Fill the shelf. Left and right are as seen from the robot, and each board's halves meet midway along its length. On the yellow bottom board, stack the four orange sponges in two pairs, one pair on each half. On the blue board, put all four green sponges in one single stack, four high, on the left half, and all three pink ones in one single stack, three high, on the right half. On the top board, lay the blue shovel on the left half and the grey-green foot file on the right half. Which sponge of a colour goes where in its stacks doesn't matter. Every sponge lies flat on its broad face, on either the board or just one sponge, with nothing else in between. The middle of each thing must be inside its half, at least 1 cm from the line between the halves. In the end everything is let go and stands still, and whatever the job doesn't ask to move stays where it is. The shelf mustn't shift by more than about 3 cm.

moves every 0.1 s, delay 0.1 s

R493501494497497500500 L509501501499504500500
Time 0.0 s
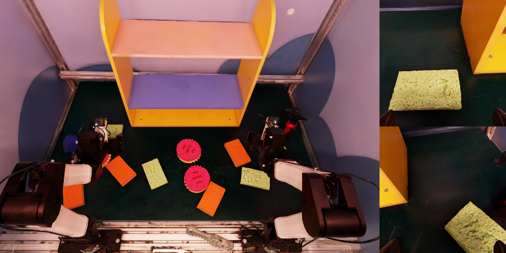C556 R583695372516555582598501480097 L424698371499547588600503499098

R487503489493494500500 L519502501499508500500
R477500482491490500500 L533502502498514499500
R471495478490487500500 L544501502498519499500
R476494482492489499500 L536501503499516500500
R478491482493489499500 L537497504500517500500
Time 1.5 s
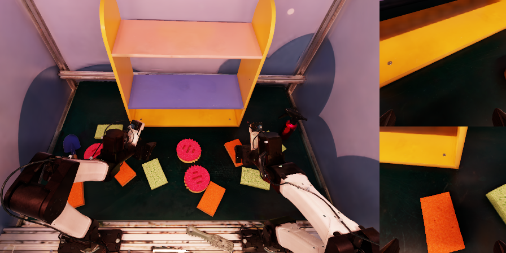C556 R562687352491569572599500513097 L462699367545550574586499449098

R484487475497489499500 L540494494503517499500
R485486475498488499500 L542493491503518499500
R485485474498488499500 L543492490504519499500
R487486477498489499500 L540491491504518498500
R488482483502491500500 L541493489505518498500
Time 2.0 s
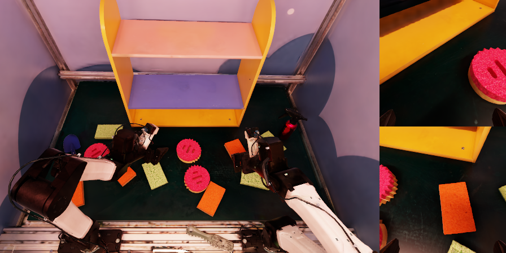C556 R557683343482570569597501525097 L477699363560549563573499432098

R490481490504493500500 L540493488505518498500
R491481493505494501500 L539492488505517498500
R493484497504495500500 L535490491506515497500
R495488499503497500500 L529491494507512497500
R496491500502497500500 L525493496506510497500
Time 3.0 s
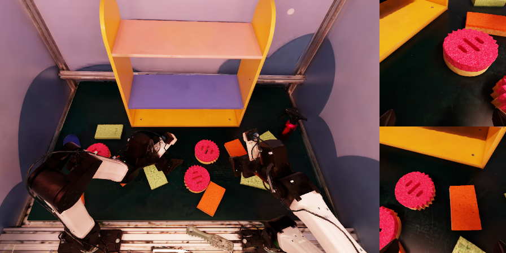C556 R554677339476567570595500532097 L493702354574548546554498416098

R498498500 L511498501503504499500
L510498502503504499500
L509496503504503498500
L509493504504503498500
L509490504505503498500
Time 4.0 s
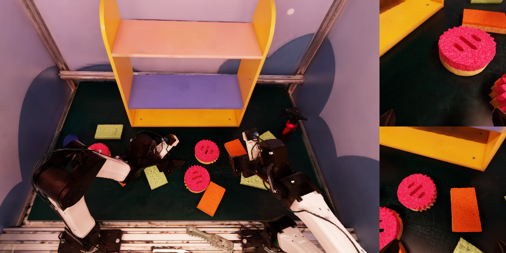C556 R553676339475567570594500533097 L495703354575548544552498414098

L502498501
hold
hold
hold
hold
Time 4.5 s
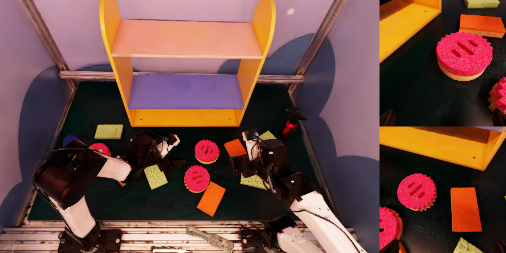C556 R553676339475567570594500533097 L496702354577546544550500413098

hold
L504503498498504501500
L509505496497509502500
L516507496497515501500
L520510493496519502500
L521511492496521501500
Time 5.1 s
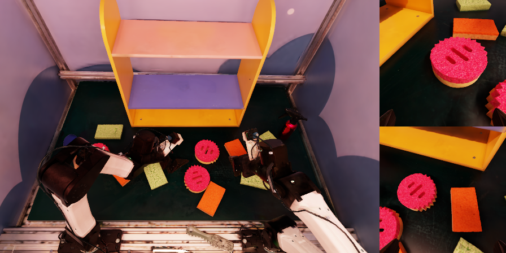C556 R553676339475567570594500533097 L500702355581545537542500409098

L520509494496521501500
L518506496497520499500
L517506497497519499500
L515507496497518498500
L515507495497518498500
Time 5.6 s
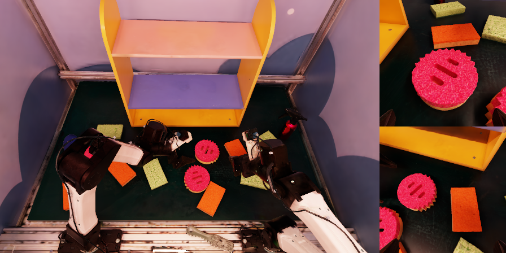C556 R553676339475567570594500533097 L510702357589542518519501402098

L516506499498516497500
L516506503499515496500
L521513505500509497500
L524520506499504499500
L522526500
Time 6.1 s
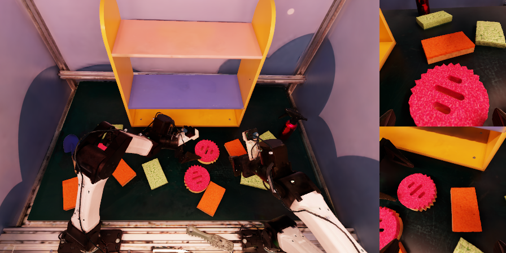C556 R553676339475567570594500533097 L518704361593537504503504400098

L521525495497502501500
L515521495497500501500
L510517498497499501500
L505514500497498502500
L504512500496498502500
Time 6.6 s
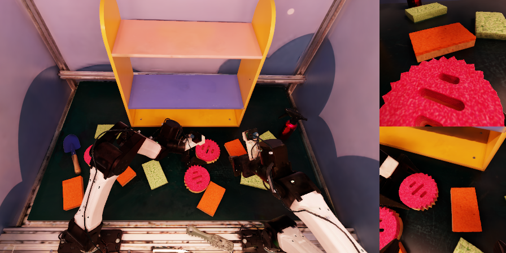C556 R553676339475567570594500533097 L525713360593536500499504400098

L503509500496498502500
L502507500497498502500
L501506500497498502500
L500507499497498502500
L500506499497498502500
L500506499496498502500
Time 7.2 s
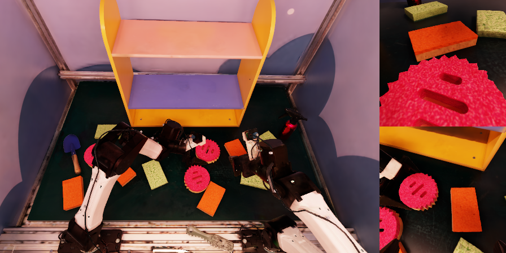C556 R553676339475567570594500533097 L525714360593536500499503400098

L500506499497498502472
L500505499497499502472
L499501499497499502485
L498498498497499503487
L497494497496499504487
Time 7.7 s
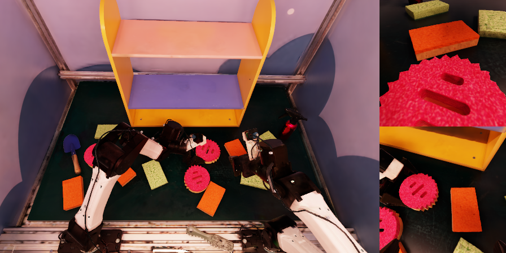C556 R553676339475567570594500533097 L526714360593537501500501400084

L496491496495500504487
L496481495494500505490
L496472495493500505490
L496458496495500504490
L498445498497500503490
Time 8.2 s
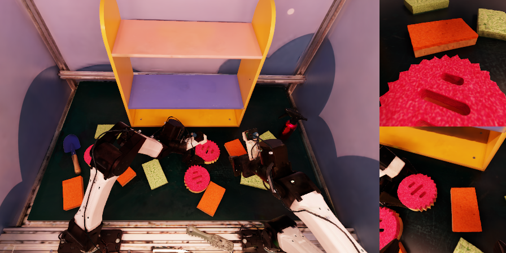C556 R553676339475567570594500533097 L525713359591542499501494400084

L500445500
L498443504501498500490
L495446505501497500490
L492449506500496501490
R498498505501500500500 L488446514501493500490
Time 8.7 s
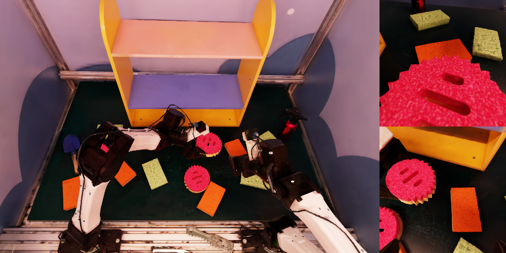C556 R553676339475567570594500533097 L525698360590544500503493400084

R495497509502501500500 L484445520503490499490
R492495513504502500500 L480446524503488499490
R488493515505503501500 L475449529504486498490
R487493518506505501500 L474451532504485498490
R486491520506506501500 L473453532505485498490
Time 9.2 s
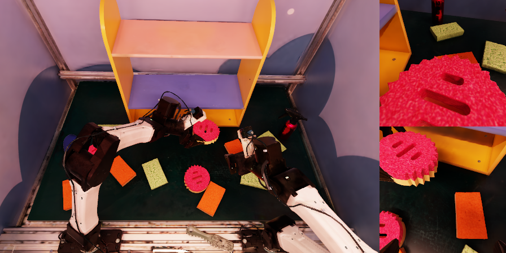C556 R549677342474566570594500535097 L520685368589545511515494401084

R484493519506505501500 L472455533505484497490
R482495518506505501500 L470455533506484497490
R481497515505504501500 L470455534506484496490
R480498514505504501500 L470454537508483496490
R479498514505505501500 L471454538509483495490
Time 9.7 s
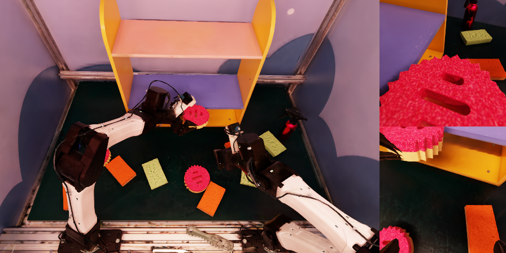C556 R539677346474564572594499535097 L510678381585544529535496406084

R480498512505505501500 L473454536509483495490
R474500511505505502500 L481462537510486495490
R470502510506504502500 L490469537510488494490
R464504508506504502500 L500482527508493495490
R464505507506505503500 L506501518503497498490
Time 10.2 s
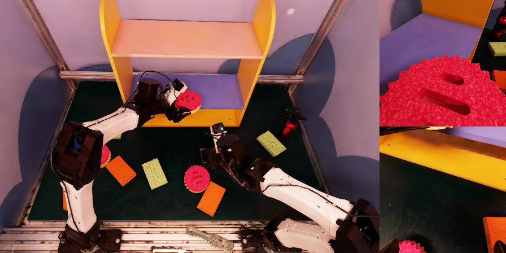C556 R526680348472562573593498537097 L504672394579540546550499414084

R477499507506506503500 L505506509
R478499505507506504500 L502498506
R475500503507506504500 L500487504504500498490
R479502502506505503500 L501483503505500498490
R477505499505504503500 L501483503505500498490
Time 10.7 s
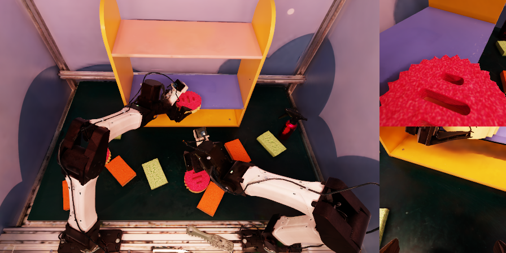C556 R512683347470559575593499538097 L504677397578542547553498415084

R476505498506505503500 L501483503504500498490
R478504498505504503500 L501485502504500498490
R477507495505504503500 L500488501503500498490
R477507493506505504500 L499491500
R479506493506505503500 L499493499
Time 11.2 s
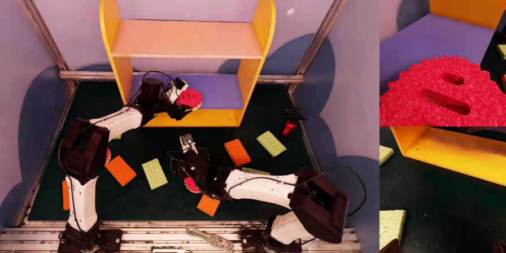C556 R500687344468555577592500539097 L504675398578540548553500415084

R478508490506504503500 L499494498
R479508490506505504500 L499495498
R482507491505505504500 L499495498
R482510487505505504500 L499497498
R482510485506505505500
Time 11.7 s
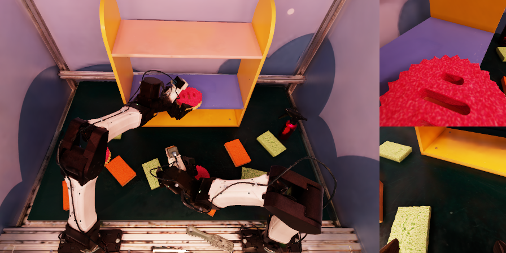C556 R488692336464551578591501541097 L504673398578538549553500415084

R485510486506505504500 L499503499
R487512486505504503500 L499505499
R492510489504504503500 L500505499
R493509489504504502500 L500505499
R495509490503503501500 L500505499
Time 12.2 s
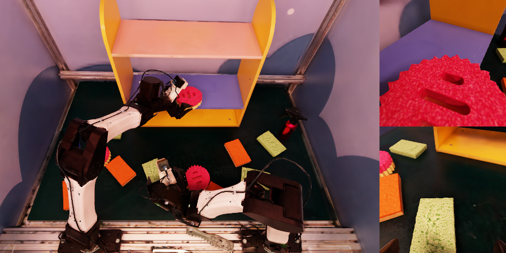C556 R480697328460547579590504543097 L504672398579538549553501415084

R499506496503504501500 L499505499
R503506499503504499500 L500505499
R505507499502504498500 L500504499
R504509498502503497500 L500503499
R504510497502502496500 L500503499
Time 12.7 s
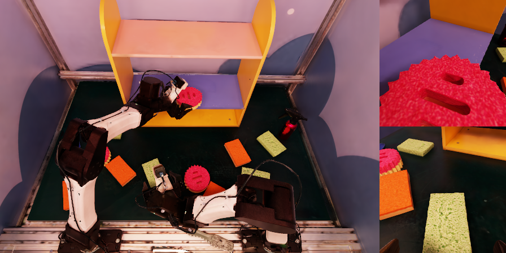C556 R476699324459545579590505544097 L504672397579538549553500415084

R505511497502502496500 L500503499
R506510497502502496500
R506510497502502496500
R507508500502503496500
R508507502502504497500
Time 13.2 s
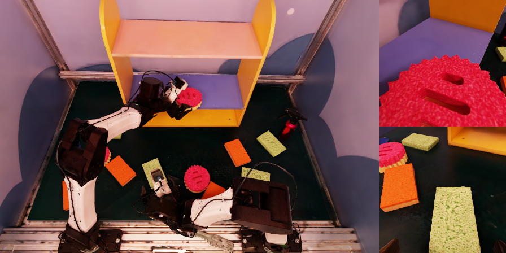C556 R475702322457546578589504546097 L504673397579538549553500415084

R508505504502504497500
R508505504502504497500
R508505504502504497500
R509506504502504497500
R508505503502503497500
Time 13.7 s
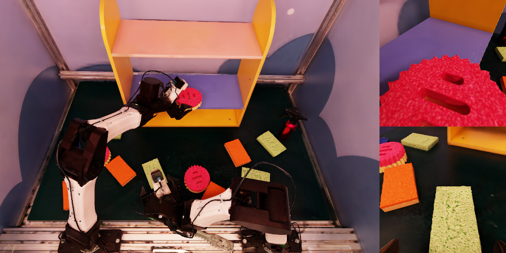C556 R475702322458546578589503545097 L504673397579538548552500415084

R507504502501502497500
R505503501
R504504500
R504504500
R503503499
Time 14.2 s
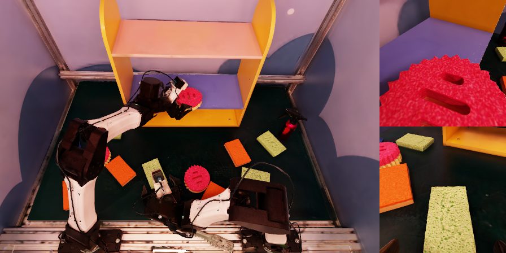C556 R476702322461545580590502543097 L504673397579538548552500415084

R502503499
R502503500
R502502500
R501502500
R501502500
R501501500
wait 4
L505500504
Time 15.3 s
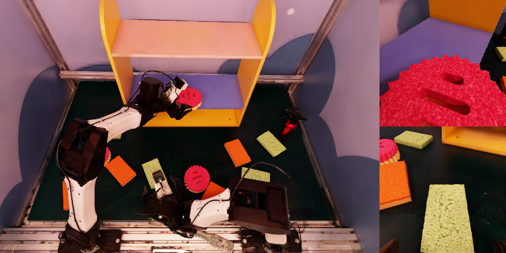C556 R477703322461546580590500543097 L504673397579538548552500415084

L509501508
L516502513500499499490
L524503518
L528505519
L529506519
L526506518
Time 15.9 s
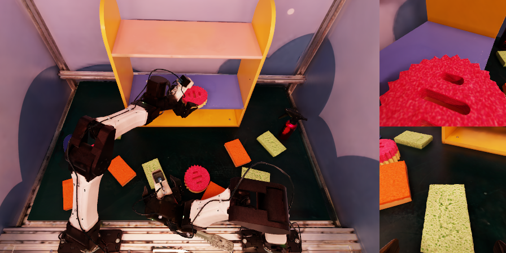C556 R477703322461546580590500543097 L511674401580537547551500414084

L523507518498497501490
L521506517499497501490
L520506517
L516507514500498501490
L513508512500498500490
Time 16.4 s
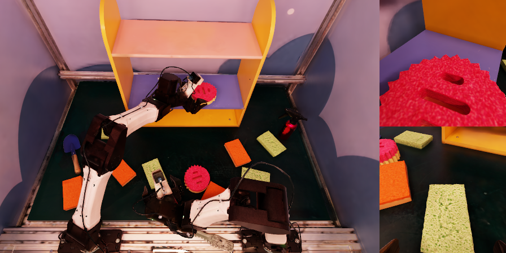C556 R477703322461546580590500543097 L521674407581535548551501414084

L508512508
L505512507499498501490
L504507506
L504503506
L504500506
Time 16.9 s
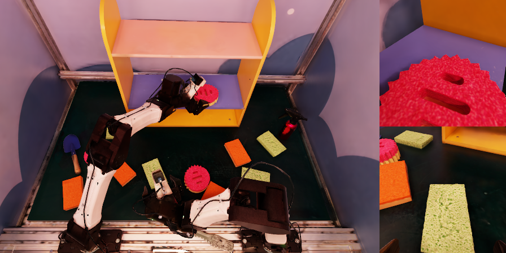C556 R477703322461546580590500543097 L522678407580536547551499414084

L504500506
L504499506501498500514
L504499506501498501514
L503500505500498501511
L501501503
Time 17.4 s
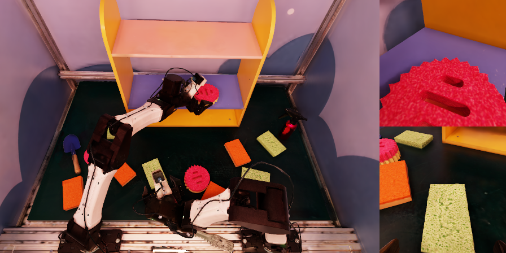C556 R477703322461546580590500543097 L523677409580535548551501414097

L494501497499499501500
L487501493499500500500
L481498488
L476489484501501499500
R497503503500500501500 L475483479
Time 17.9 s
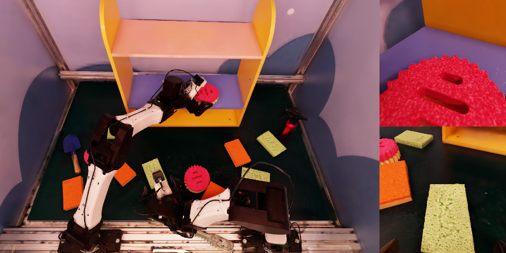C556 R477703322461546580590500543097 L523678407580535549552501415097

R494506506500499502500 L475479478501500499500
R491512509501499503500 L482476474
R489517513501499504500 L490472469503500499500
R491520513501500502500 L495470466504500498500
R492517512 L497468465504499497500
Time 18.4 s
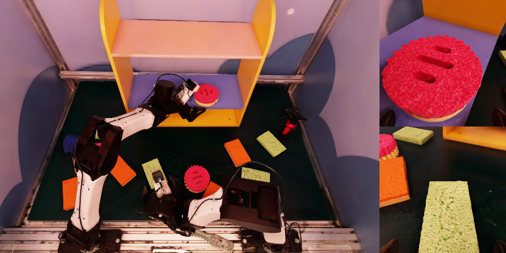C556 R476708324461546579590501544097 L515678399578538549553499415097

R493512509501500502500 L500469462504500497500
R493508508 L499472462504500497500
R493506506501500502500 L490478465502497499500
R494505506 L483484467500495500500
R494503505 L469486476498492501500
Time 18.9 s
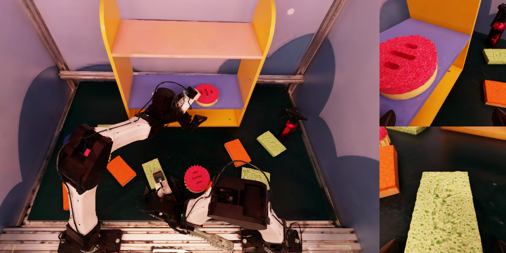C556 R476714326462547579590500544097 L515673385578539549554499416097

R494501505 L459486483498489502500
R495500504 L465488490498491501500
R495500504501500501479 L460491494497490502500
R495500504501500501479 L454495496496488502500
R495500504501500501489 L452499494495488503500
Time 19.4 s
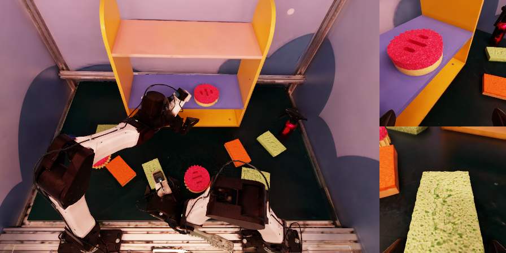C556 R476715326461547579590500544083 L505669380572541556561499421097

R495500503501500501467 L450497493495487503500
R497500502500500500467 L450496493496487502500
R498500501500500500482 L449498492496487503500
R500499500500500499488 L447500491495486503500
R501498501500500498488 L447501491495486503500
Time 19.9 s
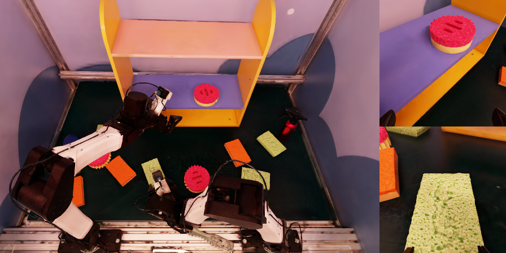C556 R475715327461546580590501544057 L487668380561545565574498432097

R502497501500500497488 L447502489494486503500
R502497501 L461504490495489502500
R503495502499501497490 L461505488495489502500
R503494503499501496490 L458507486495489502500
R504492504499501495490 L451507483494487502500
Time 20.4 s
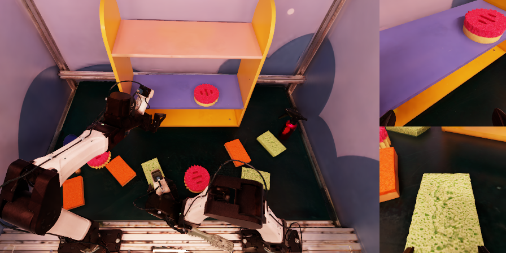C556 R475714328462546580590499543057 L471667379549549572583497445097

R505492503499501496490 L460504487496489502500
R506488506499501495490 L462504485496489502500
R505483510499502495490 L461508482495488502500
R504479513499503495490 L454510479493486502500
R503480510499502497490 L461508483494488501500
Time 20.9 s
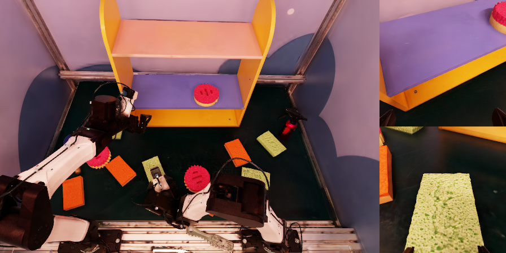C556 R475714330465549580591496542057 L456668376537552577591497458097

R502473512500502498490 L463508481495489501500
R501466515500503499490 L462511478494488501500
R499458521500504500490 L455513474493486502500
R499462516501503501490 L465509479494489502500
R502462515501503500490 L466510477494489501500
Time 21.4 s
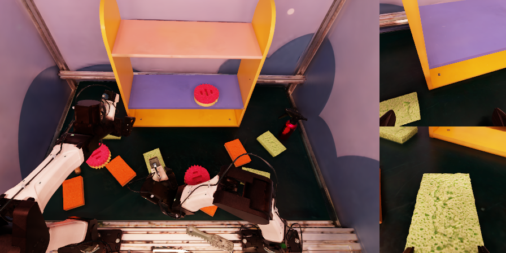C556 R475707337471551581592493538057 L441668372523556580597497474097

R505463515500503499490 L465513474494488501500
R505457520500504500490 L457515469493485501500
R503461516501503501490 L468513475494488501500
R505459515501503502490 L470513474494488501500
R507459515500503501490 L469515471493487501500
